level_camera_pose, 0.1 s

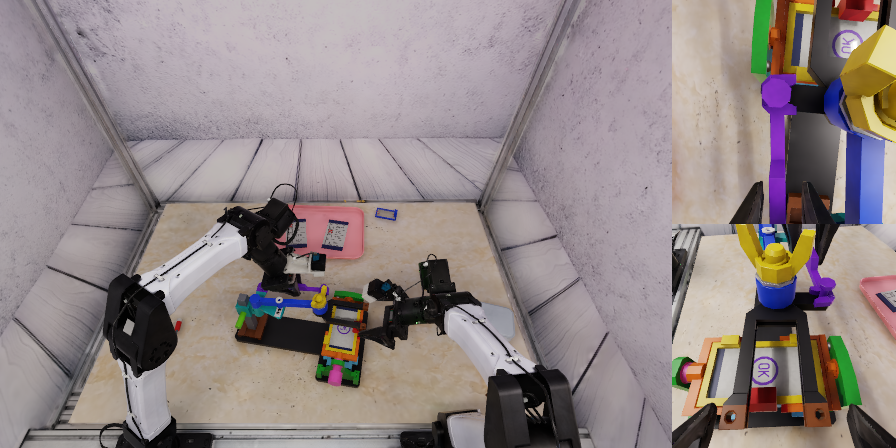R 72 751 382, -83 52 18, 21 -1 98, 88. L -99 736 448, 39 92 -5, -7 -2 -100, 24. Camera 892, 0 75 66, 100 0 0
R518688346417552518521499598088 L475684362539592495493498400024

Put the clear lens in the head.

R519686344415551516518500598089 L474681363540592496493499400024
